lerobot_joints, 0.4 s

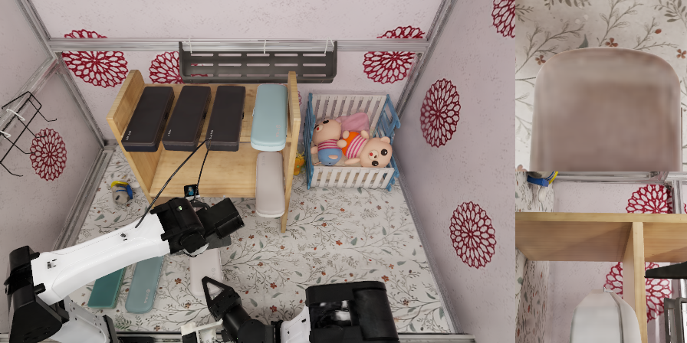R joints 91 100 22 76 49 -89, 121 57 159, 75 66 -1, 0 1 100, 19. L joints -59 91 83 -74 -29 -69, 228 82 206, 50 13 -85, 21 -98 -3, 91. Camera -127 -64 883, 64 0 -77, 0 -100 0
{"right_j1.pos": 90.7, "right_j2.pos": 100.4, "right_j3.pos": 22.2, "right_j4.pos": 76.3, "right_j5.pos": 49.0, "right_j6.pos": -88.6, "right_grip.pos": 21, "left_j1.pos": -58.9, "left_j2.pos": 91.1, "left_j3.pos": 83.2, "left_j4.pos": -73.7, "left_j5.pos": -29.4, "left_j6.pos": -68.9, "left_grip.pos": 99}

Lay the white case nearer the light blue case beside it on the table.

{"right_j1.pos": 90.7, "right_j2.pos": 100.4, "right_j3.pos": 22.2, "right_j4.pos": 76.3, "right_j5.pos": 49.0, "right_j6.pos": -88.6, "right_grip.pos": 0, "left_j1.pos": -58.9, "left_j2.pos": 90.1, "left_j3.pos": 76.0, "left_j4.pos": -66.2, "left_j5.pos": -29.0, "left_j6.pos": -68.4, "left_grip.pos": 100}
